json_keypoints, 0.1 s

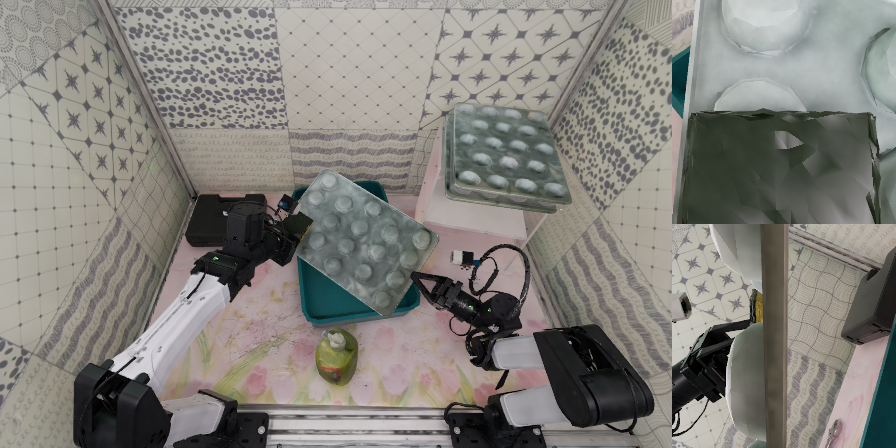R 279 -136 207, 55 83 13, 37 -10 -92, 4. L 373 164 255, 76 -39 -52, -53 -83 -16, 51. Camera -119 55 884, 64 0 -77, 0 -100 0
{"right": {"points": [213.7, -234.9, 191.8, 274.8, -134.3, 218.1, 283.5, -136.7, 196.3]}, "left": {"points": [281.7, 209.8, 317.4, 354.1, 134.0, 249.0, 391.8, 193.1, 260.2]}}

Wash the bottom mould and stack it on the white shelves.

{"right": {"points": [213.2, -235.4, 196.0, 274.4, -135.5, 223.6, 282.5, -137.4, 205.4]}, "left": {"points": [268.3, 196.8, 307.1, 341.3, 122.1, 239.2, 377.3, 177.1, 250.0]}}
